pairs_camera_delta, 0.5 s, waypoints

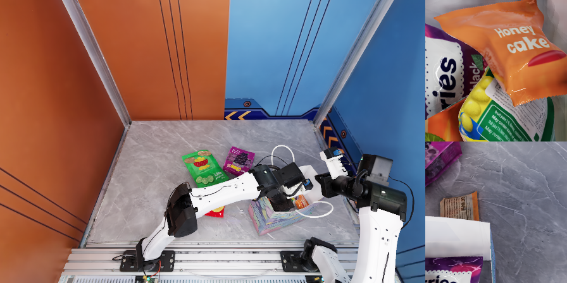R 371 128 694, -19 -4 98, 96 -22 17, 2. L 263 225 738, 48 50 72, 19 74 -65, 47. Camera 879, -1 -64 -77

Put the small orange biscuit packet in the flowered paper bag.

R: position x=+0 y=-1 z=+0 rotation rx=+0.7 ry=+0.1 rz=-0.1 grip=-2 | L: position x=+16 y=-17 z=-14 rotation rx=+1.4 ry=+3.7 rz=-3.7
